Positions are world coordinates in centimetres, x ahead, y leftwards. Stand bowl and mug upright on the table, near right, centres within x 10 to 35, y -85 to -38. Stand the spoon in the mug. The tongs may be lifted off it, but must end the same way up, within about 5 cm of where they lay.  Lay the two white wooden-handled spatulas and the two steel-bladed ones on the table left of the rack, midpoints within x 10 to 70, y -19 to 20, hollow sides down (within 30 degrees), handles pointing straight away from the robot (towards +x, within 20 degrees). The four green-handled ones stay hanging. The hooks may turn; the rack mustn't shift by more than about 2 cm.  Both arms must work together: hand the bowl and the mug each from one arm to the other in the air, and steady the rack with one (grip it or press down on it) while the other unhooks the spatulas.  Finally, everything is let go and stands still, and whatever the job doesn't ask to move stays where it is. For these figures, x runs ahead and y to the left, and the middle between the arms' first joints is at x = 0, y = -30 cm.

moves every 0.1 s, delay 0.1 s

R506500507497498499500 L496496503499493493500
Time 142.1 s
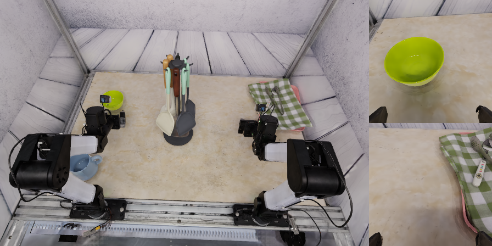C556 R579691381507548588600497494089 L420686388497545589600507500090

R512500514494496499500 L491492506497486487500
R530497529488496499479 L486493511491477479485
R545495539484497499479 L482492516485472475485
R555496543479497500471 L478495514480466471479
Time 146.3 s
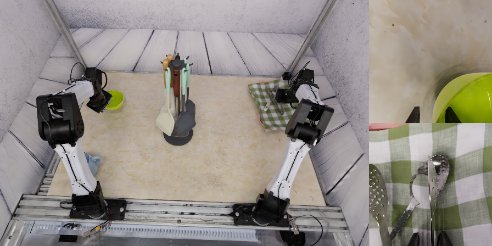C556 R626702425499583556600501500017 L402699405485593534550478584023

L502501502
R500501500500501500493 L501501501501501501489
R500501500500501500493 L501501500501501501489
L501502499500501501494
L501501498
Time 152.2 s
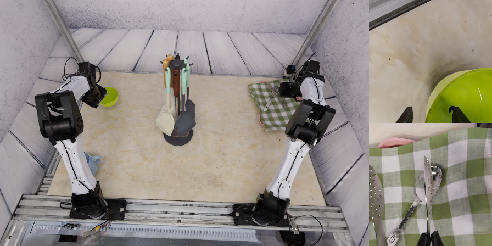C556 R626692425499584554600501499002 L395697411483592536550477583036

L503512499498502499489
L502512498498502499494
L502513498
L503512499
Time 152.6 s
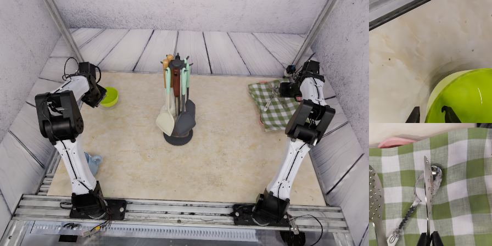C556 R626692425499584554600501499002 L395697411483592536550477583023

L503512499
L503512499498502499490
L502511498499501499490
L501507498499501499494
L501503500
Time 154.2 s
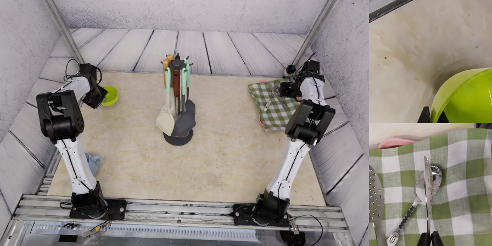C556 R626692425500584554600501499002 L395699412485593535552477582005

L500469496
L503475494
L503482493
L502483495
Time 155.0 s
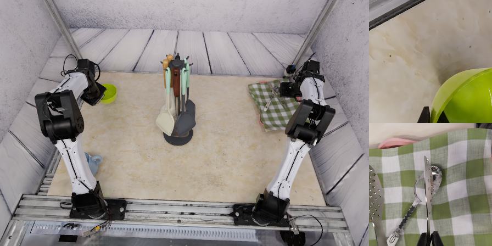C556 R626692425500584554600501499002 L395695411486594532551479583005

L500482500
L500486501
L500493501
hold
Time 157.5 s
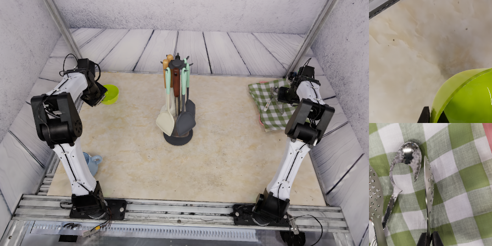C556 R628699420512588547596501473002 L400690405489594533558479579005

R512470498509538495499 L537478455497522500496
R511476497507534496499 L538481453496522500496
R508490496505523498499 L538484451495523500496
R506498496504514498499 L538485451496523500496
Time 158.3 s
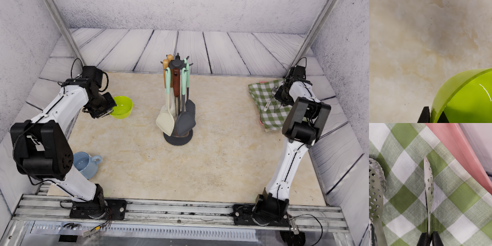C556 R631699418532585541579500439002 L422676378502594533585481549005

R504517501 L538490449496523499496
R503517498 L538492448496523499496
R503509500501500499499 L539494449496523499496
R502504500 L539495450496522498496
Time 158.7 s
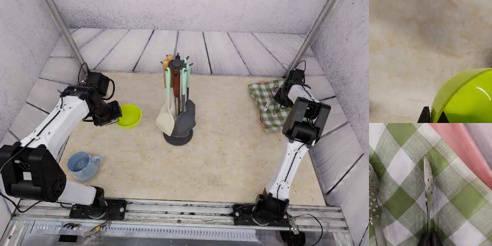C556 R631702418533584544579501439002 L434671364511594532594480528005

R502504499500500499521 L540497452496522498496
R502504499500500499521 L540498453496521499496
R500497497500499499515 L541501455496520499496
R498490496 L542502458496519499496
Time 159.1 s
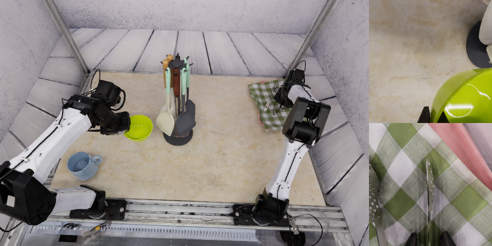C556 R631702419533583544579501439021 L447668351520594529597478505005

R488478490499496499500 L543504464498517499496
R478465484498493500500 L544505469500516500496
R463454470497490500500 L546508473500515500496
R449446462497487501500 L548509478501513500496
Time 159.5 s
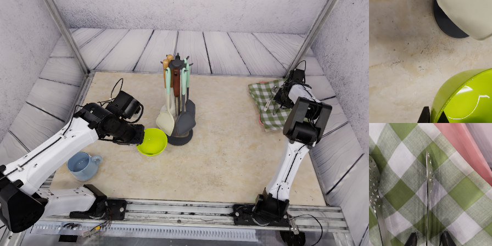C556 R630699415532585543580500441022 L462668339527594523596477482005

R434452451496485501500 L550507483502512500496
R427462445494484502500 L553505486503512499496
R425475439493485503500 L549503489503510499496
R427481436492486504500 L545498493504509497496
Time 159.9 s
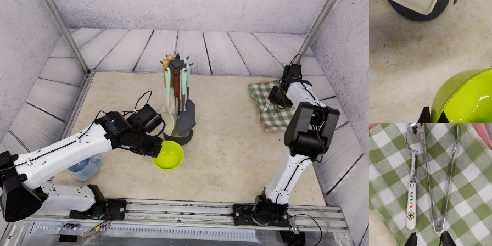C556 R610684403524586545588500453022 L478671329530594517591477464005

R428484434493487504509 L532498498504506498496
R430483434494488504509 L520500500503504499496
R431484433496488504510 L510500502
R432485432497488505506 L506498504
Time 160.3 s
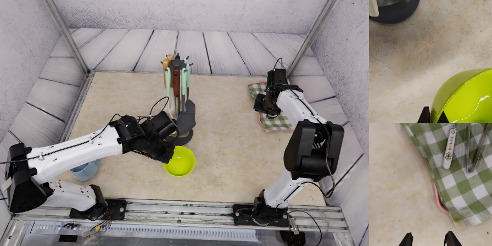C556 R586677385514589543595501468031 L487671326533593516587477456005

R433487431497487505508 L504498505
R434488432498486506505 L504498504
R436489431498486506500 L504498504
R439491430498486506500 L504498504
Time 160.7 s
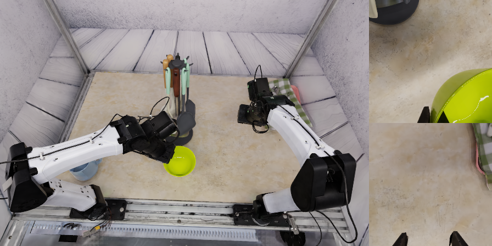C556 R562670367502589546599505486040 L488671326533593516587477456005

R442491430499485506500 L503499503
R445493431500485505500 L502499502
R448493431500485506500
R450494432501484506500
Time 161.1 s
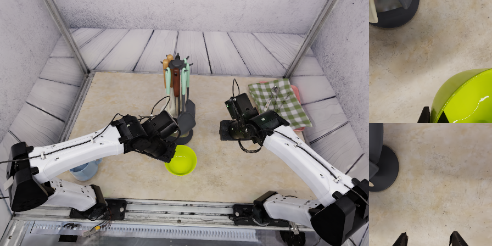C556 R538664346484587547599513510040 L488671327533593517587477456005

R452493437501484507500
R453492441502484507500
R466495457502489505500
R477496471501493504500
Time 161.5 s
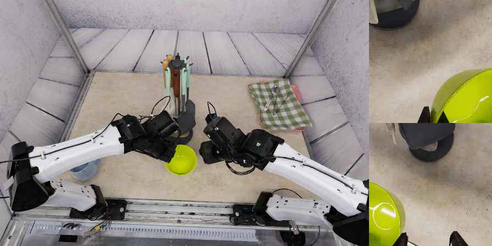C556 R518660325465584541591520535040 L489671327533593518587477456005

R491497490502499503500
R497497500502502502500
R499497503503503502500
R500497503503502501500
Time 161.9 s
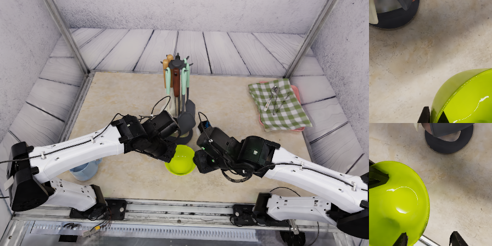C556 R514660320462584539589522539040 L489671327533593518587477456005

R500497502503502501500
R500497502503502501500
R500498502
R500498502
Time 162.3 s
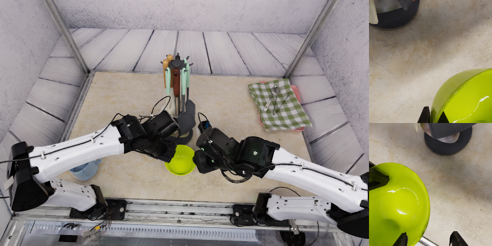C556 R514660320462583541590522539040 L489671327533593518587477456005

hold
hold
hold
hold
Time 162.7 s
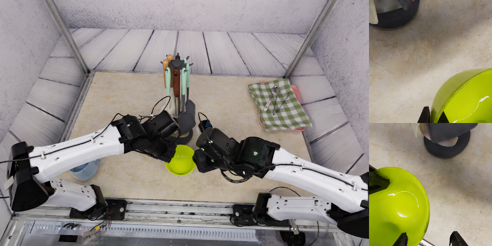C556 R514659321462582542590522538040 L489671327533593518587477456005

R501502499
R501502499
R501502499
R501502499
R501503499
R501502499
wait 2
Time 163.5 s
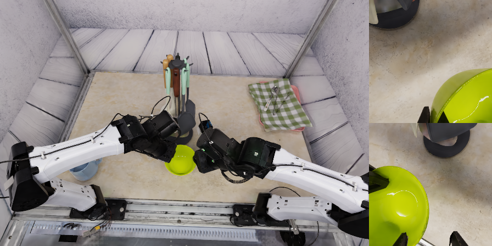C556 R514660321462582542590522538040 L489671327533593518587477456005

hold
R495499504499499500500
R491498508
R486503513
R482506517
R482513517499499501500
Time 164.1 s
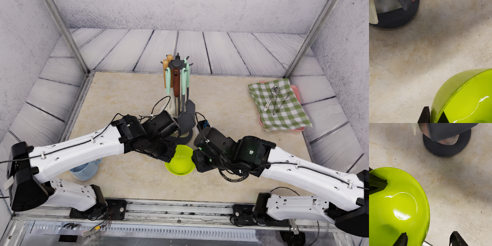C556 R513662322464584541590521538040 L489671327533593518587477456005

R484520516
R486522513
R488521511
R489513510
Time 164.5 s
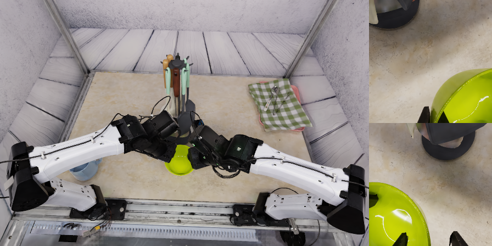C556 R509668326464584540591521537040 L489671327533593518587477456005

R490508509
R493502505500499502488
R494497503500499502488
R496497501500499501479
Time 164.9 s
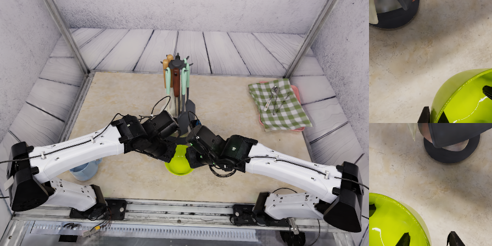C556 R507670328463583541590522538032 L489671327533593518587477456005

R496498501500499501486
R497498502500499501492
R497498503
R497498503
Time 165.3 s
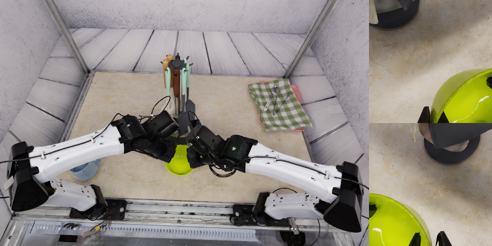C556 R507669328462583541590522538015 L489671327533593518587477456005

R497498502
R497498502500499500486
R497498501500499500486
R497498501500499501494
R497498502500500501494
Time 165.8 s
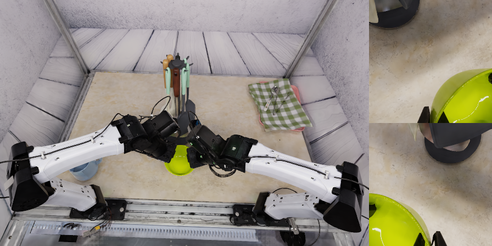C556 R507670328462583540590522538007 L488671327533593517587477456005

R497497502501500500494
R497497501 L501500501500500499526
R498498502 L501500501500500499526
R500498502 L501500501500500499520
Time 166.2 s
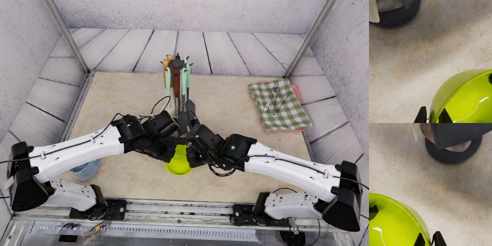C556 R506669328462583540590522538007 L488671327533593518587478456020

R501499501
R502499500
R502499501
R502499501 L497491497500501500500
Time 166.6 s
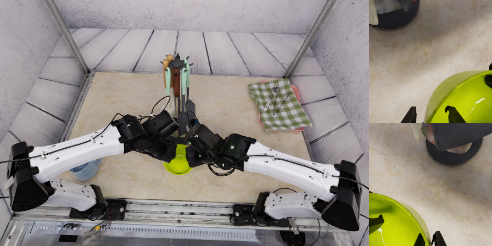C556 R506669328462583540590522538007 L489671327533593518587477456030

L495481495501503499500
R509502501499502501494 L483469493500507500500
R517505501498503502494 L471460490500511502500
R534512500498506501494 L447468493498514506500
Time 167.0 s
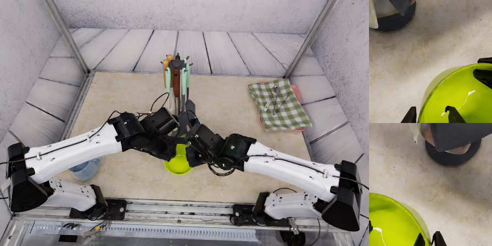C556 R507669329462583541590522538007 L488665327536592517585476453030

R548521500496508500494 L428480496497515511500
R557528500495510498494 L409504496493514517500
R560530500495511498494 L403517492491515520500
R561533498495511497494 L401521490490516520500
